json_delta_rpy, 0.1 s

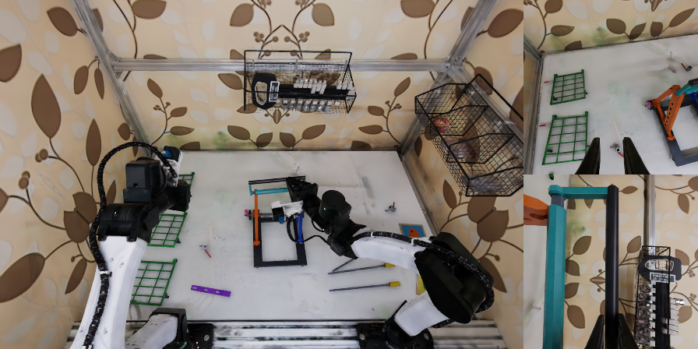R 379 -20 240, 83 55 -5, 3 4 100, 11. L 300 275 321, 76 -14 -64, -18 -98 0, 20. Camera -130 63 898, 63 0 -77, 0 -100 0

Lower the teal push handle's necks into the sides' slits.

{"right": {"grip": 0.00}}
